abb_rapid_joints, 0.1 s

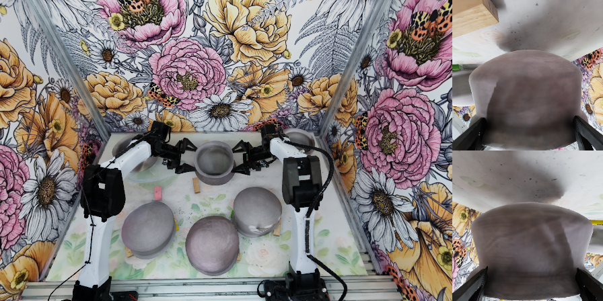R joints 3 130 102 -45 -60 102, 473 -136 118, 11 87 -48, -99 5 -13, 93. L joints -16 136 115 -42 55 -113, 481 23 127, 3 -86 -51, 99 -5 15, 93. Camera -121 -67 862, 66 -4 -75, -6 -100 0
T_ROB_R: MoveAbsJ [2.6,129.9,102.5,-45.3,-59.8,101.6], vmax, fine, tool0;
T_ROB_R: g_MoveTo 93.4;
T_ROB_L: MoveAbsJ [-15.8,136.3,115.5,-41.6,55.0,-112.7], vmax, fine, tool0;
T_ROB_L: g_MoveTo 93.4;

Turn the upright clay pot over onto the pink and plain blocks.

T_ROB_R: MoveAbsJ [5.4,117.8,88.8,-22.2,-62.3,102.0], vmax, fine, tool0;
T_ROB_L: MoveAbsJ [-17.4,123.7,98.6,-15.7,58.4,-109.0], vmax, fine, tool0;
